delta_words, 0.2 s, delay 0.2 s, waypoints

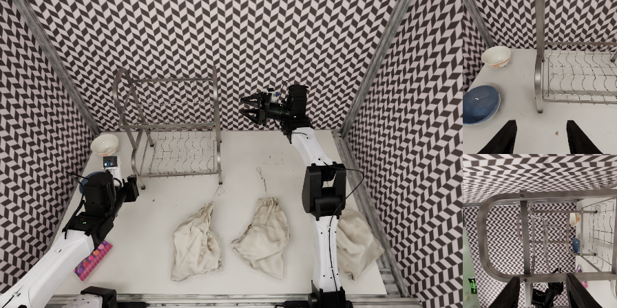R 41 594 699, -96 2 28, 1 100 -4, 49. L -344 693 464, -9 44 89, 100 0 9, 49. Camera 889, 0 78 63, 100 1 0

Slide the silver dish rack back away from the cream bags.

done
